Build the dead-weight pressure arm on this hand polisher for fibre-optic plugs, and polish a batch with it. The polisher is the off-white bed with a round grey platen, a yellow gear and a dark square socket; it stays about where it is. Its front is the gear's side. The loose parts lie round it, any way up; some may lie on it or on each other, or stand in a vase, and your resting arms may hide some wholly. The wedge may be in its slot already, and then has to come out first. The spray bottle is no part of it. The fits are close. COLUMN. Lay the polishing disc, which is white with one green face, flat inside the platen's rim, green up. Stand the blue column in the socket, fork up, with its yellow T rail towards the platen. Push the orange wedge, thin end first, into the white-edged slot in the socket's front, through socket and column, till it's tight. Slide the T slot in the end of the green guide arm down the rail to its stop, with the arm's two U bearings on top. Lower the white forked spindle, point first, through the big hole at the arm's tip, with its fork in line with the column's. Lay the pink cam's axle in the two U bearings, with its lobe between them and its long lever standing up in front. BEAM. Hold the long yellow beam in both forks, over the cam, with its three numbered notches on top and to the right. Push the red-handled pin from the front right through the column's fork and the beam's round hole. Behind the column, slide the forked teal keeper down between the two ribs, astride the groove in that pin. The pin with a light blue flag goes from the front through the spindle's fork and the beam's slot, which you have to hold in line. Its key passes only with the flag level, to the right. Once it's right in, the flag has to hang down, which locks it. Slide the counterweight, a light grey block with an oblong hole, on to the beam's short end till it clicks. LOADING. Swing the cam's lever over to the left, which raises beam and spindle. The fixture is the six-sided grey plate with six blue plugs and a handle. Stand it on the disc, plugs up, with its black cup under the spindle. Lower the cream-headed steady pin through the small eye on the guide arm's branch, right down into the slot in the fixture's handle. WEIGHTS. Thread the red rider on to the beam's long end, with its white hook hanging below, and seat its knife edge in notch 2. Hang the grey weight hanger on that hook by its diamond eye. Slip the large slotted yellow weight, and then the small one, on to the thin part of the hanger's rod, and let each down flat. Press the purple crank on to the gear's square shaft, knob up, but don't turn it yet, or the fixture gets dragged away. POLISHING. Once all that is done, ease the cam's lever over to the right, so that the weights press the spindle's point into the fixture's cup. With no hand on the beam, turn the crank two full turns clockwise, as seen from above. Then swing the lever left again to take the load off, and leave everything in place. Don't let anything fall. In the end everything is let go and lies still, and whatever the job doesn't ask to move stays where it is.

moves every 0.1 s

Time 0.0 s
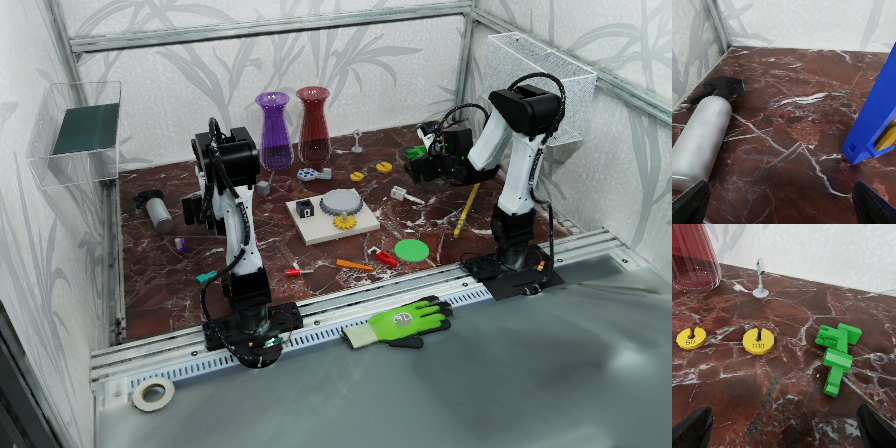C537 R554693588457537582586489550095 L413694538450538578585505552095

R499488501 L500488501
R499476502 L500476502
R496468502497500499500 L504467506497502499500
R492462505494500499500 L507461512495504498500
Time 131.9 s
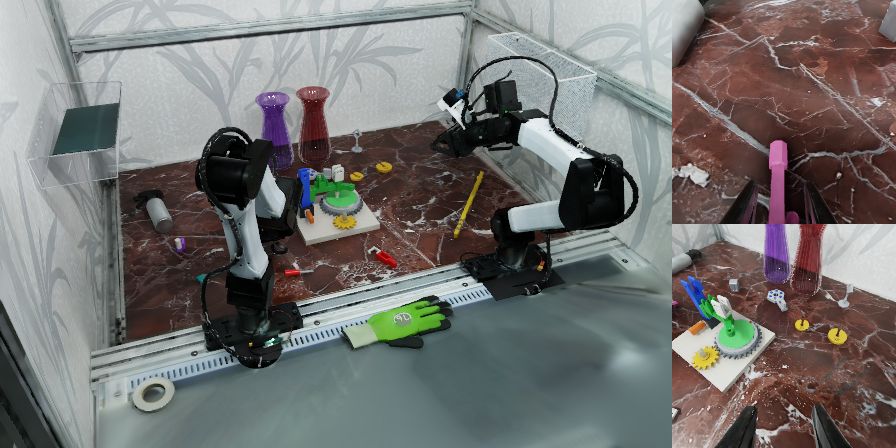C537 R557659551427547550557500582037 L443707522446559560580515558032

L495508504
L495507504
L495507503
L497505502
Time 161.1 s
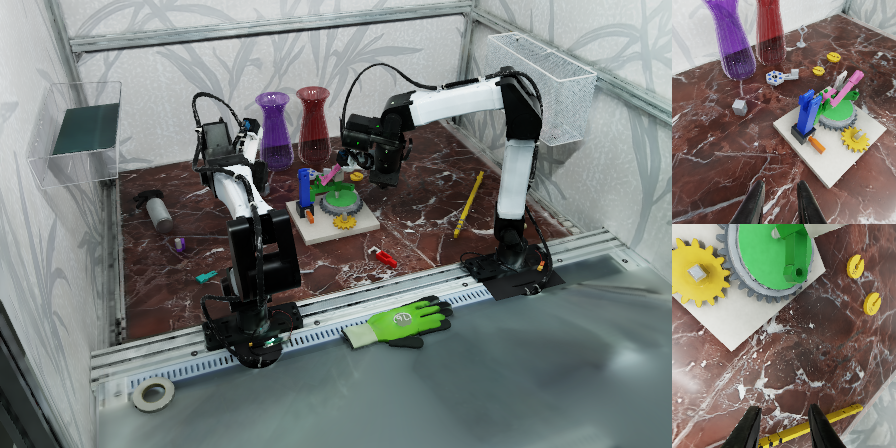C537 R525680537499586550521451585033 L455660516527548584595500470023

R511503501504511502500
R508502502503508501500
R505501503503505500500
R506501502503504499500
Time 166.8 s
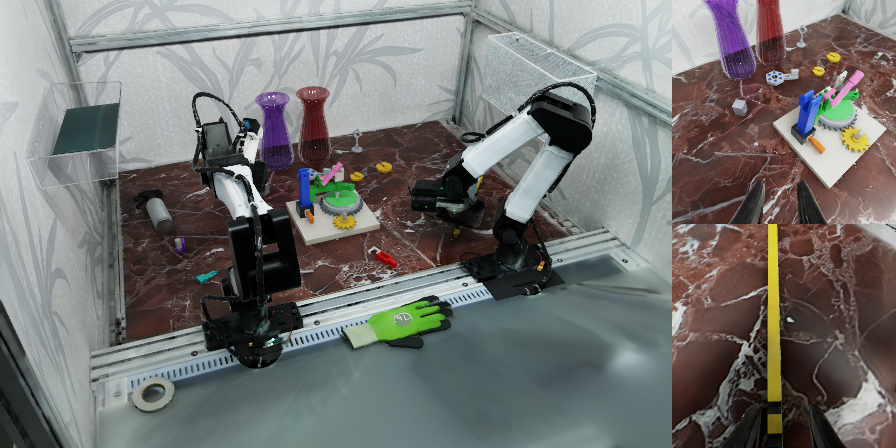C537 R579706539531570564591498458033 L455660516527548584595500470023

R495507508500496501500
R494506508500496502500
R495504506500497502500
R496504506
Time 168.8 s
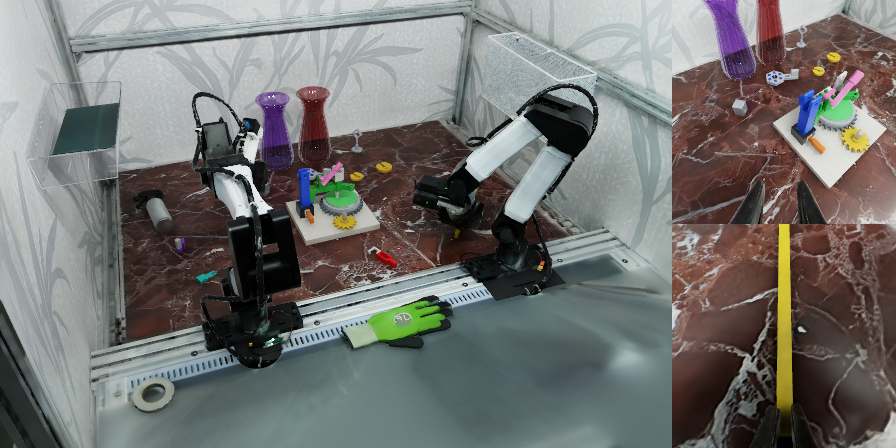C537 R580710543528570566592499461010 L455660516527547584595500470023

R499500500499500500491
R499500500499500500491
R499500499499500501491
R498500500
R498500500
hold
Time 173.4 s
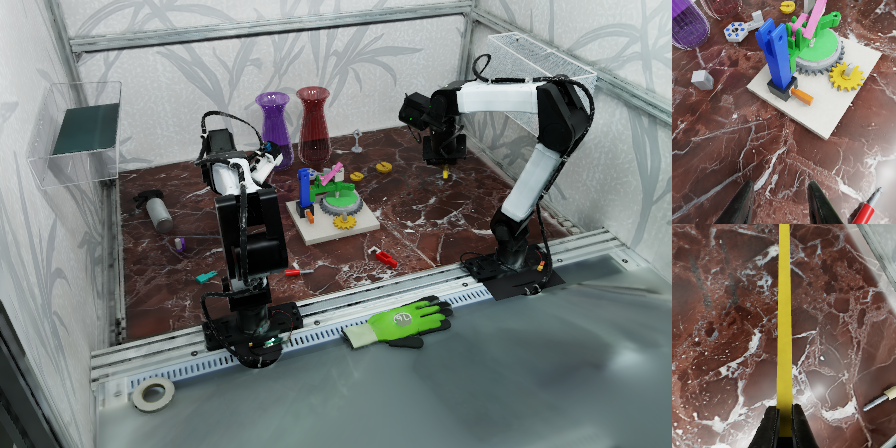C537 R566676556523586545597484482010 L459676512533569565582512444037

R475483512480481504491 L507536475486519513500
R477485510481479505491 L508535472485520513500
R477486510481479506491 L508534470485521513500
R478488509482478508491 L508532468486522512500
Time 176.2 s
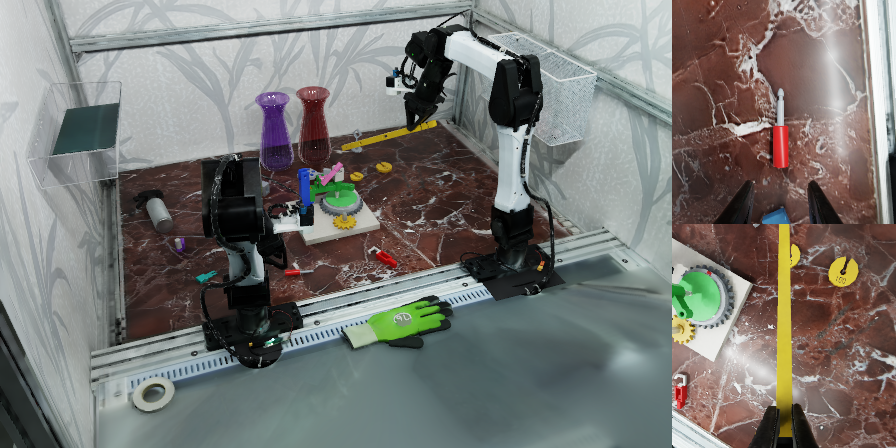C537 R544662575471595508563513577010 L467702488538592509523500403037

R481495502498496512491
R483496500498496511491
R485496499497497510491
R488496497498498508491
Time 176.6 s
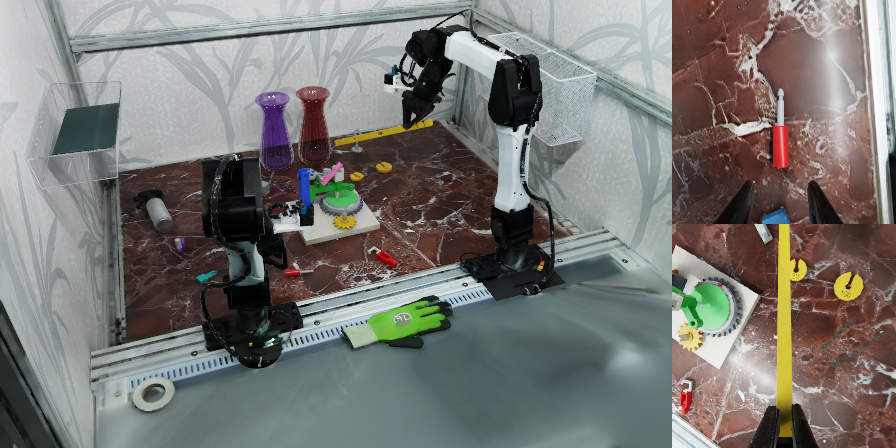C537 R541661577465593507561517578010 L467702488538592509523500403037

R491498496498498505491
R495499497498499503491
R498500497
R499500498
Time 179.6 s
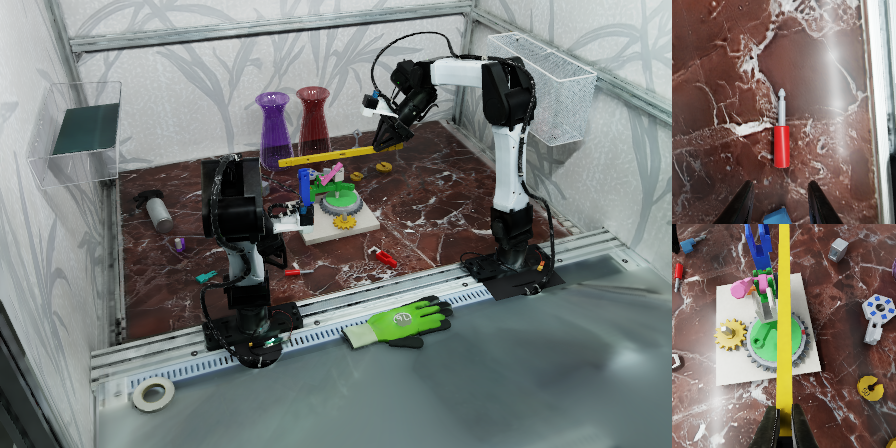C537 R520671565434573480477505597010 L467702488538592509523500403037

R490504489500491508491
R490504488500491507491
R490505488499491507491
R491507488499491507491
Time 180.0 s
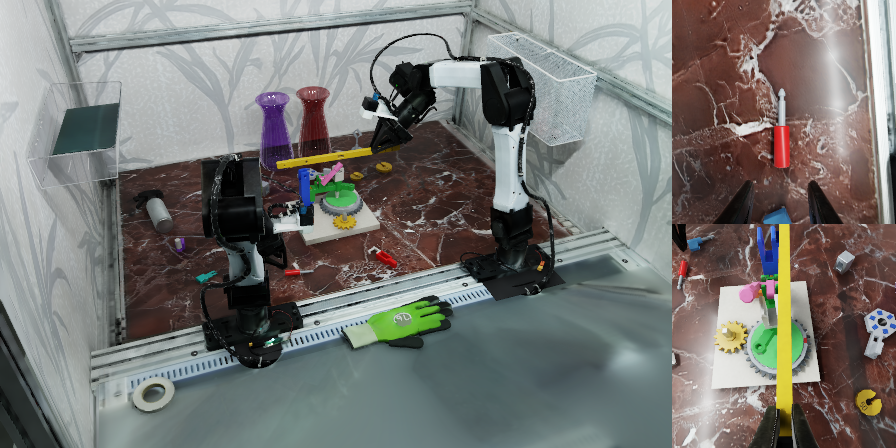C537 R518672564432570478470501595010 L467702488538592509523500403037

R492509489498493506491
R494511489498494505491
R494511490497495505491
R494509491497496504491
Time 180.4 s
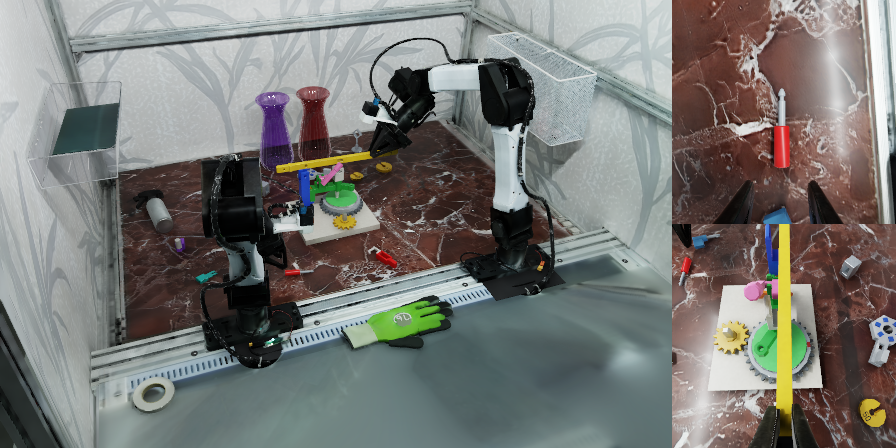C537 R518674563431569477467499594010 L467702488538592509523500403037

R495507492497497503491
R496506492497497502491
R496505491496497502491
R497505491496498502491
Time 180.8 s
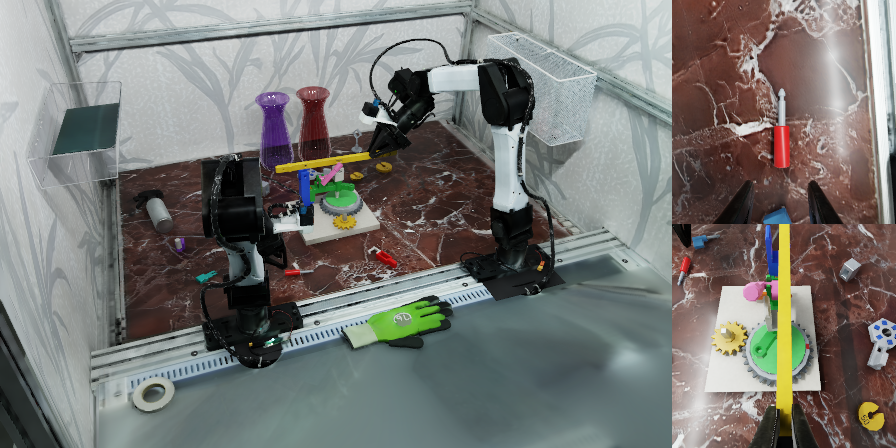C537 R517675563430568476466498594010 L467702488538592509523500403037

R497505491496498502491
R497504492496498501491
R498502495
R500502497
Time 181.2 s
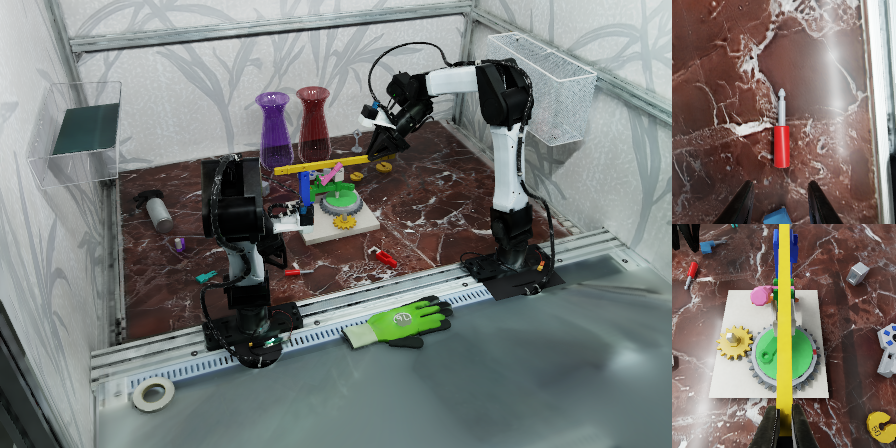C537 R516676561430566473464500593010 L467702488538592509523500403037

R501500499
R501498499
R501498499
hold
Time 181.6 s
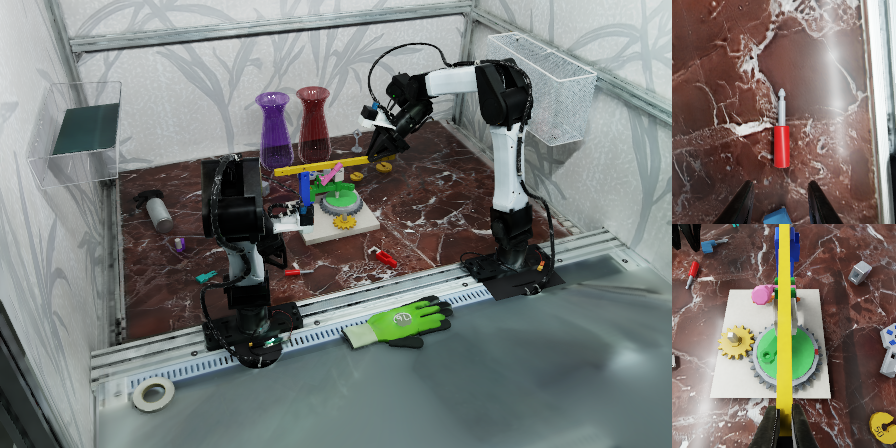C537 R516676561430566473464501593010 L467702488538592509523500403037

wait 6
L502505501
L504510501
L506515501
R500498501 L507518499
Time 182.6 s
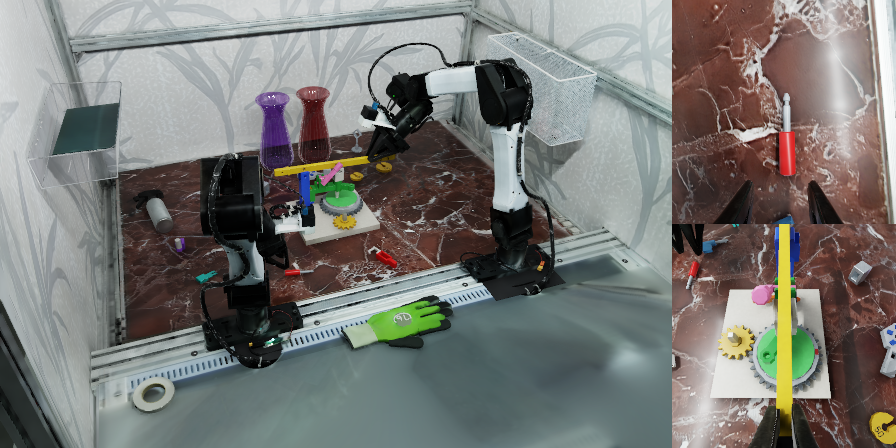C537 R516676561430566473464501593010 L468704489538592510521502402037

L505515498
L504513499
L503513499
L503512496
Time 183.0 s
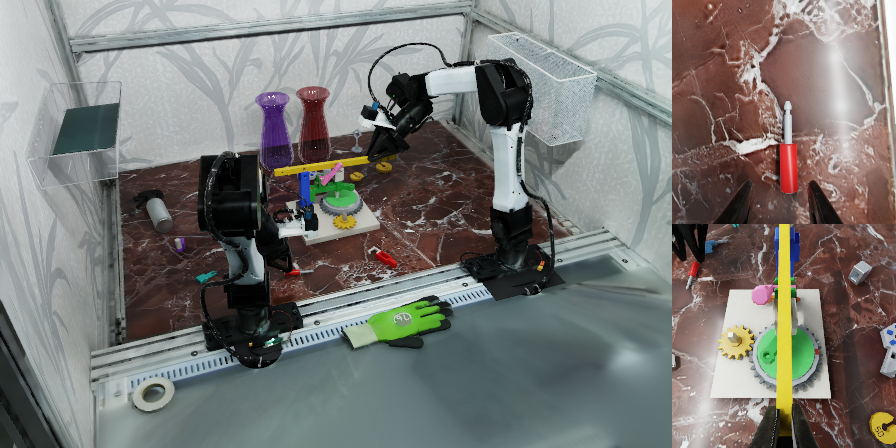C537 R516676561430566473464501593010 L470707490539592510522502402037

L502512496
L503512497
L502511496
L502512495
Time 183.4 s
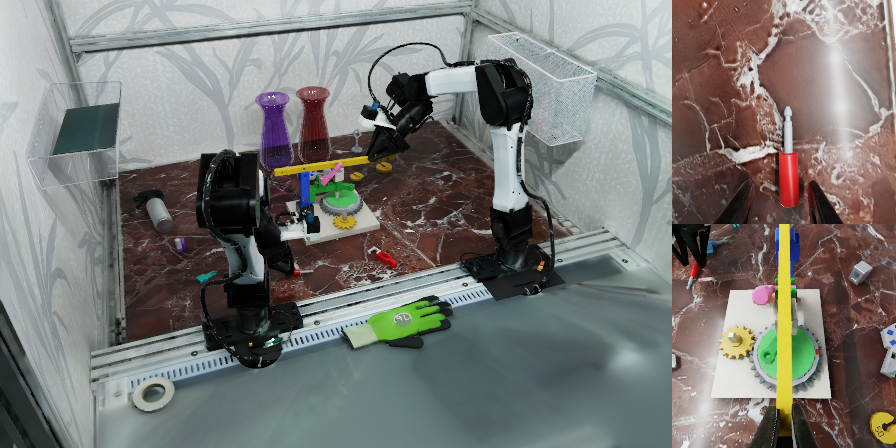C537 R516676561430566472464501593010 L471709490539592510522502402037

L502512496
L502512495
L501510495
L500507495
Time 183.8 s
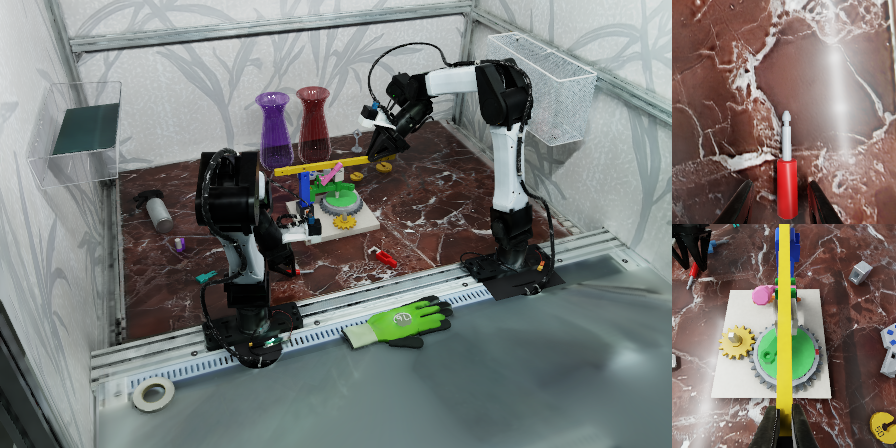C537 R516676561430566472464501593010 L472710490539591510522502402037

L499506495
L499506494
L499506493498498500463
L499505494498498500463
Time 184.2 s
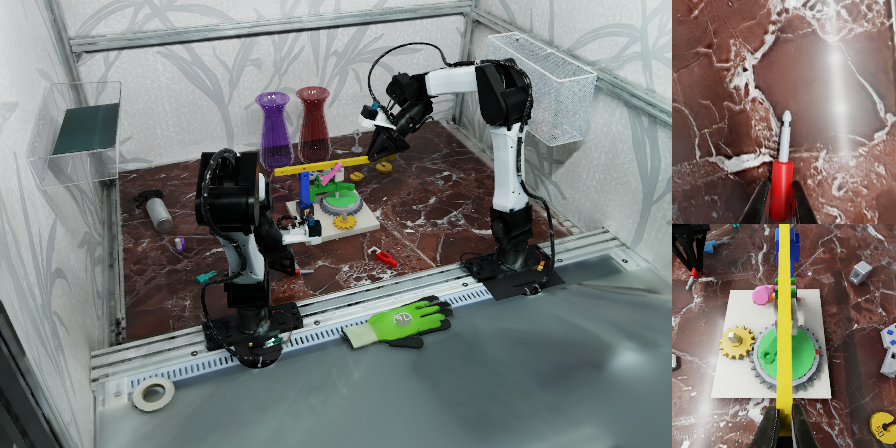C537 R516676561430566472464501593010 L472711490539591510523501403014

L499503497499499501485
L499502497499499501489
L499502497499499501489
L499502498500500501489
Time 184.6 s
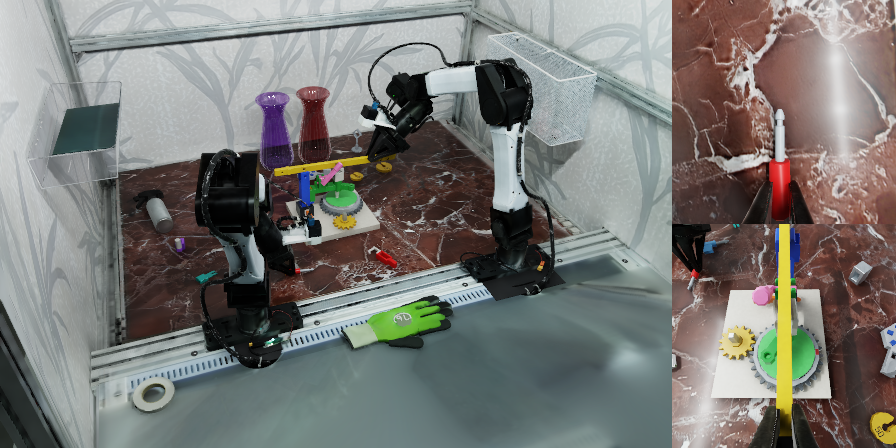C537 R516676561430566472464501593010 L472711490539591511524501403012

L499502498
L499502498
L499502498
L499502498
L499502498
L499502498
L499502498
L499502498
L499501498
L499501498
L499501498
L499501498
L500501498
L500495500
L501489501500500499490
L500473507500495500490
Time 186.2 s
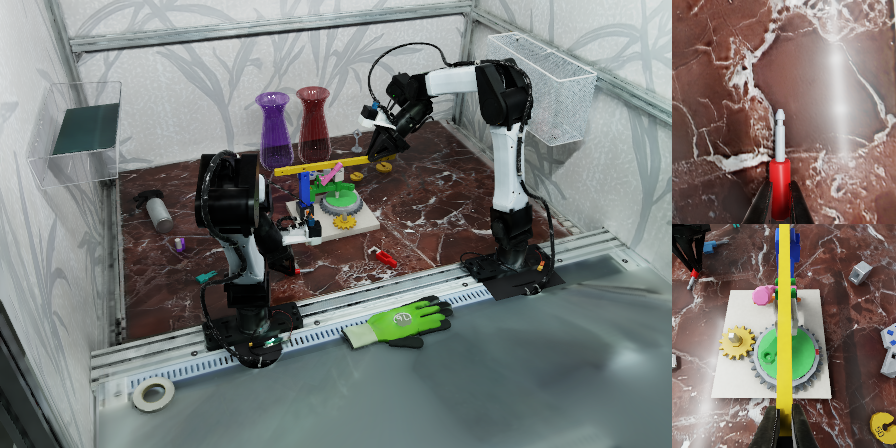C537 R516676561430566472464501593010 L471711489538592510524501403012

L499456514499491502490
L501451529501484503490
L502455538501478504490
L503467537500474503490
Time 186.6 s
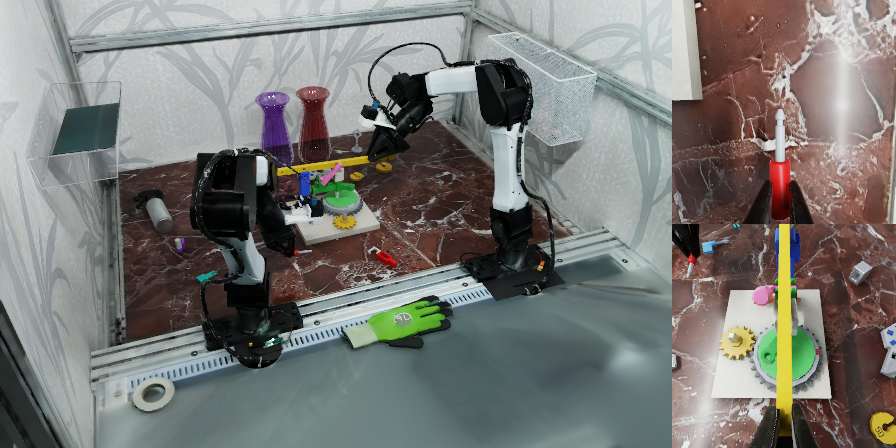C537 R516676561430566472464501593010 L471701494532594513532502405012

L503472538500471503490
L505471541503469502490
L506469545506468501490
L508468546508468499490
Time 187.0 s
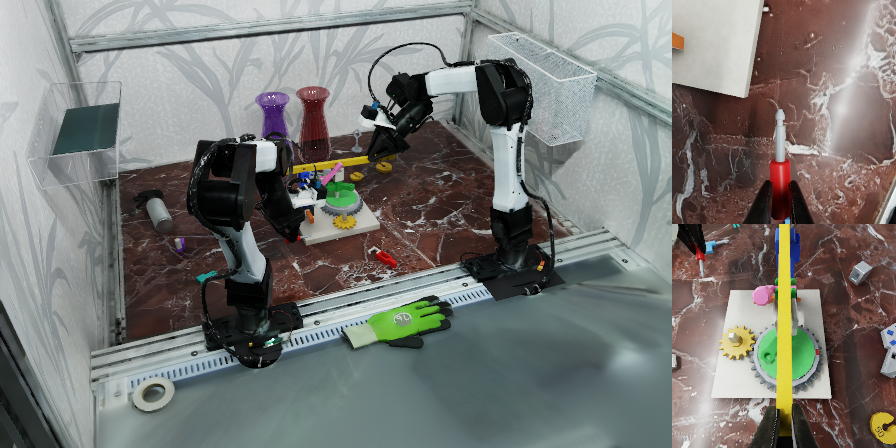C537 R516676561430566472464501593010 L472696503520597516557502418012

L509468547509468498490
L511468546510468497490
L513468545511468496490
L513469543512468495490
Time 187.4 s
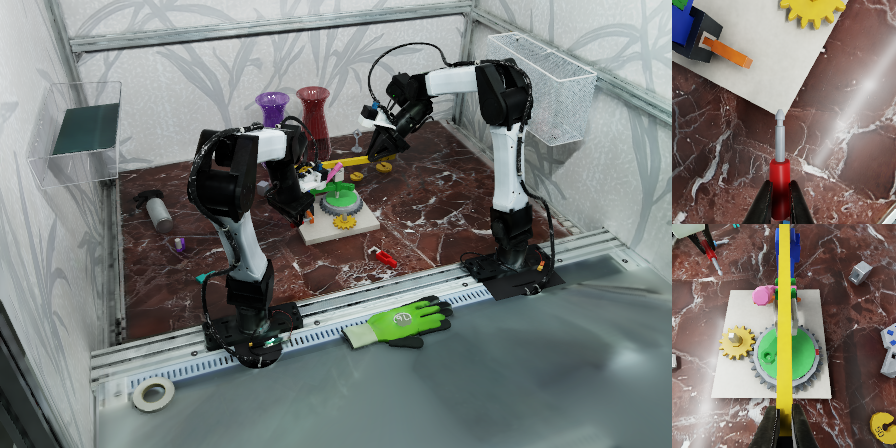C537 R516676561430566472464501593010 L474691511511597524577507436012

L514469541512468494490
L514470539513468494490
L514470537513468493490
L514471534513468493490
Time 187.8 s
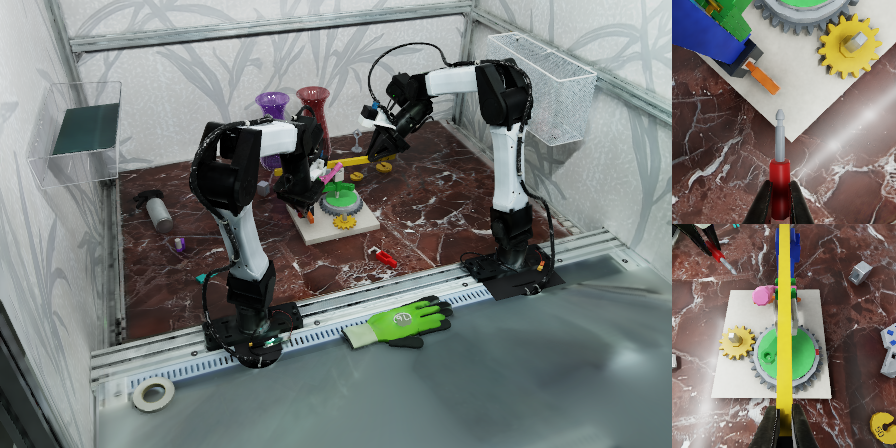C537 R516676561430566472464501593010 L478688517503595530591510460012

L513472532513467492490
L512474528513467492490
L511476525513468492490
L510478522513468493490
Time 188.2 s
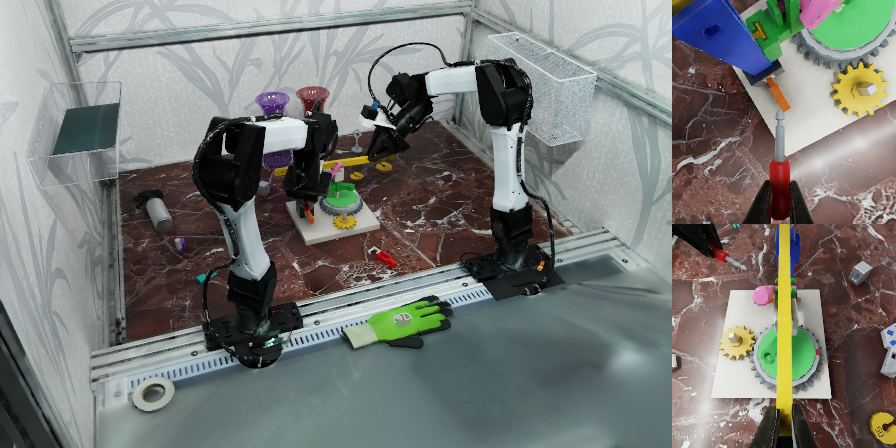C537 R516676561430566472464501593010 L481685521495593536599511487012

L509479520513468493490
L509479518514468493490
L508479516514468493490
L505479519514473493490
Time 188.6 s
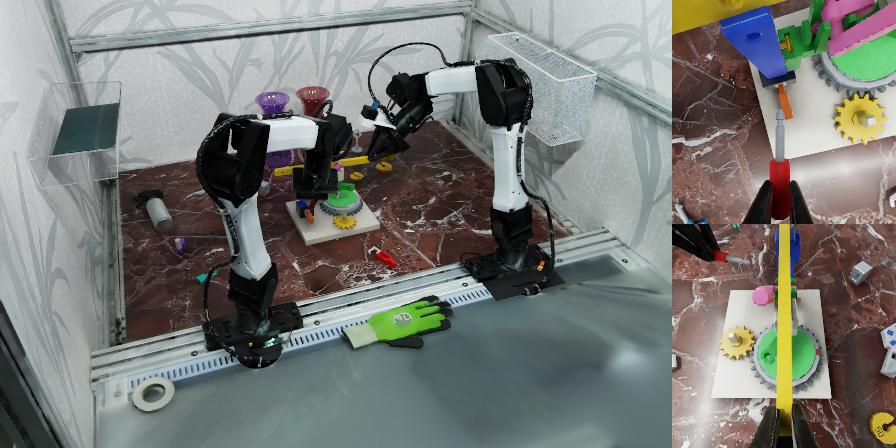C537 R516676561430566472464501593010 L483684522486591539599510513012

L503480522513477493490
L502481523512481494490
L503481524512484494490
L503481521511488495490
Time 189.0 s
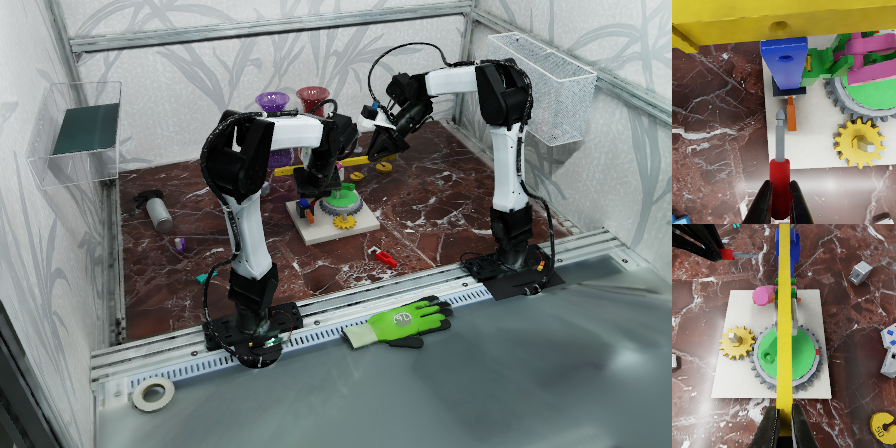C537 R516676561430566472464501593010 L482684524480589541595508530012

L504481518510492495490
L505482517509495495490
L506482517508496495490
L506482517508497495490
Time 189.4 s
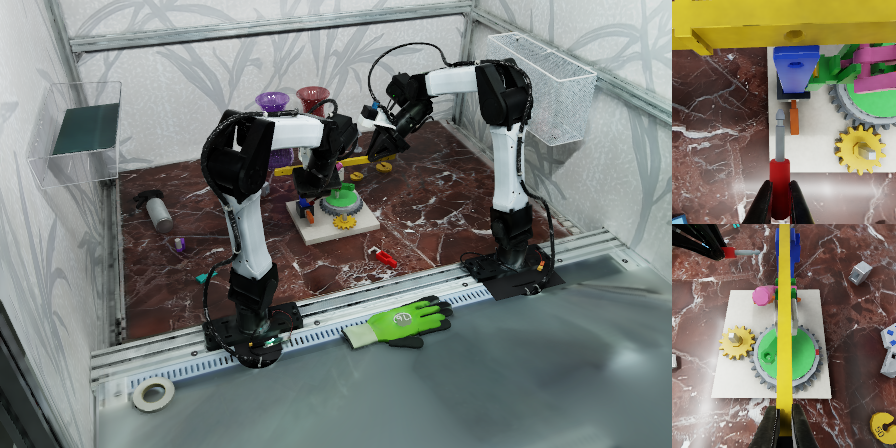C537 R516676561430566472464501593010 L482684525479588542594507533012

L507482516508497495490
L506486513507498496490
L503491508504499498490
L502496504
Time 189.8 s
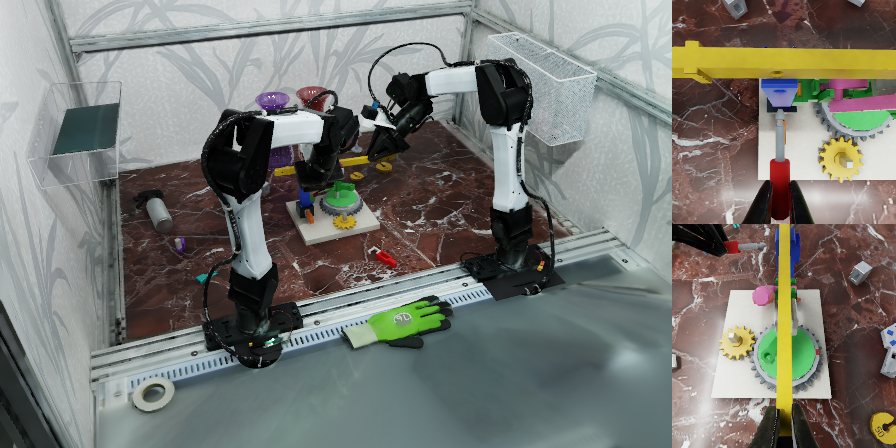C537 R516676561430566472464501593010 L484680528481586547594502535012

L501497502
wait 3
R500501501
R501501501500500501491
R501502502
R501503501501500502491
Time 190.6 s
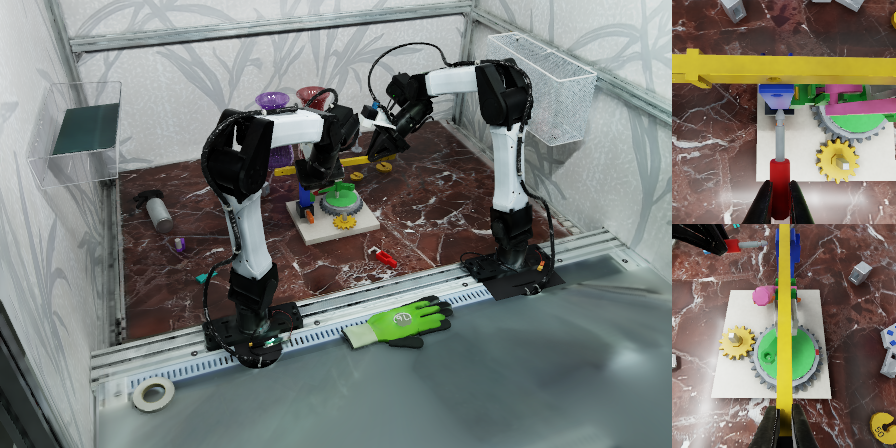C537 R516676561430566472464501593010 L484679529481586548594501535012

R500504501
R500505501501501503491
R501507502
R501508503
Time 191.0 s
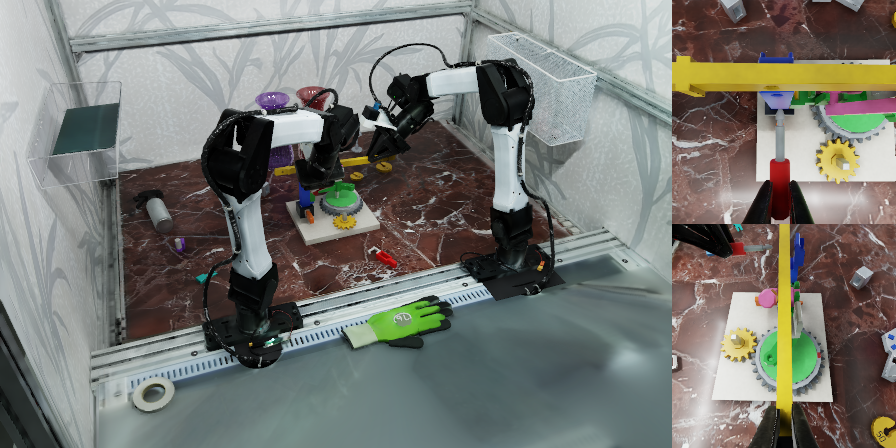C537 R516676560429565472463500593010 L484679529481586547594501535012

R500506505
R500506505
R501506505
R501506504
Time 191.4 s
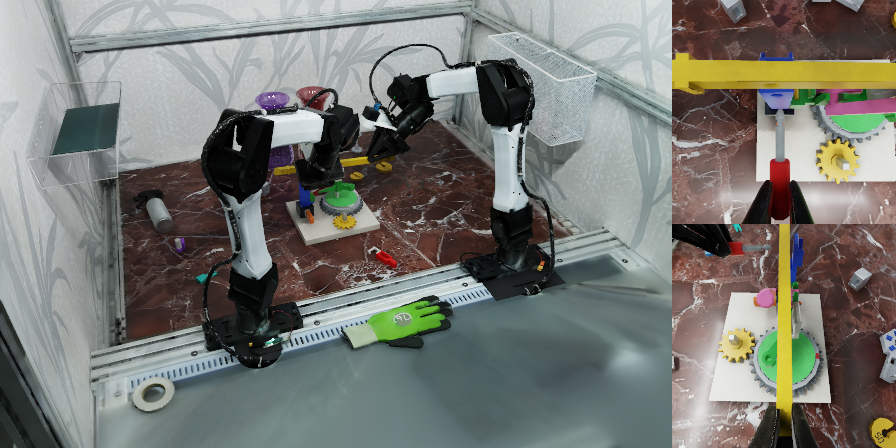C537 R516677561428564472463499593010 L484679529481586547594501535012

R501505504
R501503503
R501503502
R501503501
